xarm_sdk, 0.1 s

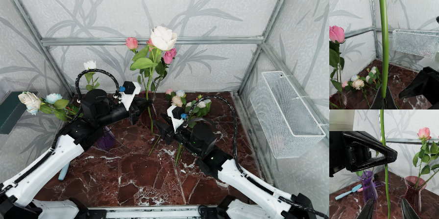R 277 -34 343, 65 76 3, 76 -65 -7, 39. L 314 2 399, 49 -87 -10, -87 -49 -2, 3. Camera -114 -51 882, 63 -1 -78, -2 -100 0
right.set_servo_cartesian([277.2, -34.4, 343.4, -65.7, -85.7, -65.1])
right.set_gripper_position(353)
left.set_servo_cartesian([314.3, 1.9, 399.1, -166.5, -84.0, -74.2])
left.set_gripper_position(26)

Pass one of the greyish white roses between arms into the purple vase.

right.set_servo_cartesian([290.8, -58.2, 307.3, -134.7, -80.8, 0.0])
right.set_gripper_position(365)
left.set_servo_cartesian([316.6, 22.0, 407.3, -170.1, -83.3, -66.3])
left.set_gripper_position(0)
